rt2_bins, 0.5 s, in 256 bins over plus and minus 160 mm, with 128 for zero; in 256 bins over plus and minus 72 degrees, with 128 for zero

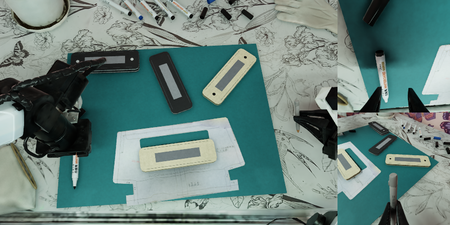R 248 -319 108, 57 68 -47, 77 -64 1, 8. L 228 156 51, -1 -10 -100, -2 -99 10, 37. Camera 23 -24 712, 39 -3 -92, -7 -100 0

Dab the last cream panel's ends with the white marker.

0 128 128 128 128 128 128 255 128 128 129 128 128 128 154
